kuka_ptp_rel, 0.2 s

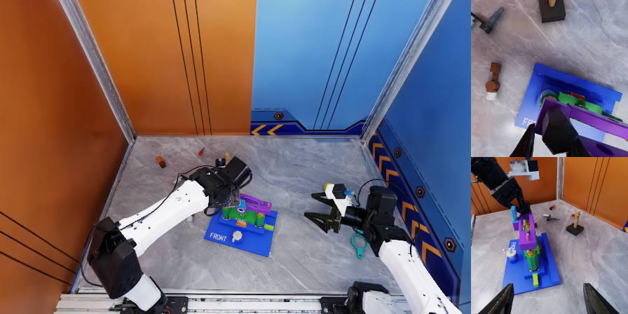R joints -6 54 30 -10 -65 -30, 248 -181 204, 46 85 -24, 88 -47 -1, 68. L joints -43 91 80 -59 -17 -44, 291 94 178, 46 -1 -89, 6 -100 4, 32. Camera -135 49 872, 66 1 -75, 1 -100 -1

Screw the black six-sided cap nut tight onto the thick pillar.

R: GRIP(67.5)
L: PTP_REL {A1 0.19, A2 0.76, A3 -0.10, A4 1.71, A5 -0.78, A6 2.41}
L: GRIP(0.0)
